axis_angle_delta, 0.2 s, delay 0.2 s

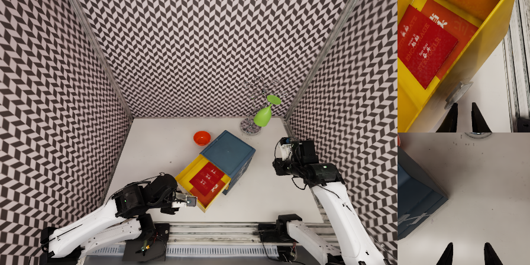R 234 -284 232, 56 6 -83, 9 -100 -1, 30. L 98 133 196, 27 -53 -81, -93 6 -35, 14. Camera -113 55 889, 63 2 -78, 1 -100 -2

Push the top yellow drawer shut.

right position: 0.0 0.0 0.0; rotation: -0.25 -0.52 0.82 0.1
left position: 6.1 -6.2 0.8; rotation: -0.66 0.16 0.73 23.6; gripper: 0.5
